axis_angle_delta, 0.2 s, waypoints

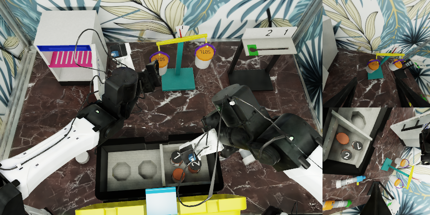R 232 -119 260, 43 32 -84, 71 45 53, 0. L 432 45 253, 91 -27 -30, -13 -90 42, 81. Camera -3 -2 843, 45 0 -89, -1 -100 0

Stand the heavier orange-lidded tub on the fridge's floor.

right position: 0.0 0.0 0.0; rotation: 0.08 -0.14 -0.99 0.7
left position: 1.1 -2.1 -7.6; rotation: 0.96 -0.28 -0.10 18.3; gripper: 8.2
